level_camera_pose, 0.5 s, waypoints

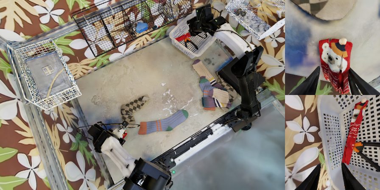R 308 707 686, -18 71 68, 45 68 -58, 50. L -156 817 -30, 1 100 -1, 81 -1 -59, 64. Camera 856, 0 96 28, 100 0 0
R577677421482571568545568442050 L461704242501600499581499441064

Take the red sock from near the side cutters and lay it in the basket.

R577670418483573566546565440050 L462696244501600499581499442055
